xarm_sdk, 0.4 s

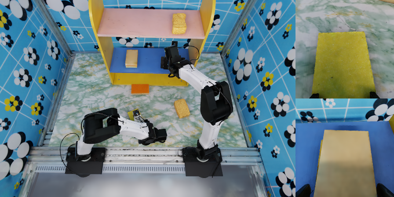R 501 -162 177, 77 -8 -64, -8 -100 2, 87. L 177 36 14, 69 27 -67, 37 -93 0, 57. Camera -151 -25 899, 49 1 -87, 0 -100 0
right.set_servo_cartesian([501.0, -161.8, 177.4, 178.4, -50.5, -3.6])
right.set_gripper_position(785)
left.set_servo_cartesian([177.1, 35.8, 14.0, -179.7, -47.8, 21.2])
left.set_gripper_position(511)

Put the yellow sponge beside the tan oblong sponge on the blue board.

right.set_servo_cartesian([455.9, -156.9, 208.0, 178.0, -49.5, 4.4])
right.set_gripper_position(787)
left.set_servo_cartesian([228.3, 15.8, 94.8, -185.1, -43.9, 17.8])
left.set_gripper_position(390)
